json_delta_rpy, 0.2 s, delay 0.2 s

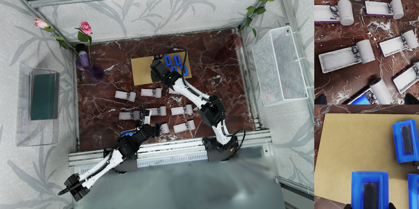R 464 42 85, 47 28 -84, 18 -96 -22, 37. L 168 92 148, 49 -45 -75, -33 -89 32, 85. Camera 108 72 1103, 16 -2 -99, -11 -99 0

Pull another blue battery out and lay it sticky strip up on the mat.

{"right": {"position": {"x": 0.5, "y": 1.6, "z": -14.7}, "rotation": {"roll": -1.8, "pitch": -0.5, "yaw": 0.1}, "grip": 0.00}, "left": {"position": {"x": -14.3, "y": -0.2, "z": -6.4}, "rotation": {"roll": 2.3, "pitch": 3.0, "yaw": 2.9}}}
